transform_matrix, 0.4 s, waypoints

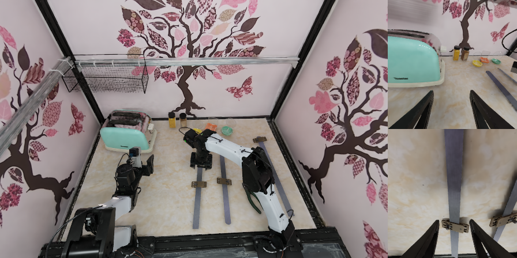R 327 2 62, 1 3 -100, -13 -99 -3, 52. L 347 270 141, 96 -21 -21, -19 -98 11, 62. Camera -147 64 889, 67 -3 -74, -3 -100 2
right matrix: 0.992 -0.128 0.006 0.327 -0.128 -0.991 0.026 0.002 0.002 -0.027 -1.000 0.062; gripper: 0.052
left matrix: 0.223 -0.192 0.956 0.347 0.061 -0.976 -0.210 0.270 0.973 0.105 -0.206 0.141; gripper: 0.062

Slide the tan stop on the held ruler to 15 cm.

right matrix: 0.992 -0.123 -0.005 0.324 -0.123 -0.992 -0.015 0.001 -0.003 0.016 -1.000 0.040; gripper: 0.053
left gripper: 0.061
